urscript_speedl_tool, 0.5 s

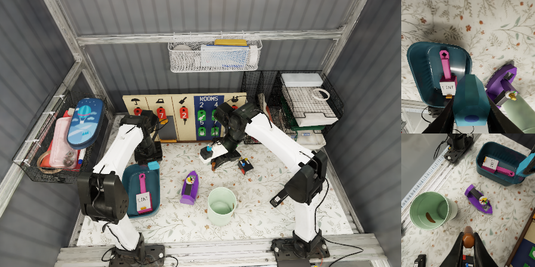R 41 668 373, -46 83 -30, -56 -1 83, 15. L -210 735 420, 1 100 -1, 97 -1 24, 42. Camera 900, -1 79 61, 100 2 0

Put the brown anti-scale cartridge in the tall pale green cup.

speedl(in_tool([0.027, -0.134, 0.101, -0.04, 0.02, -0.04]), a=5) # right
rq_move(255) # right
speedl(in_tool([0.000, 0.000, 0.000, 0.00, 0.00, 0.00]), a=5) # left
rq_move(255) # left
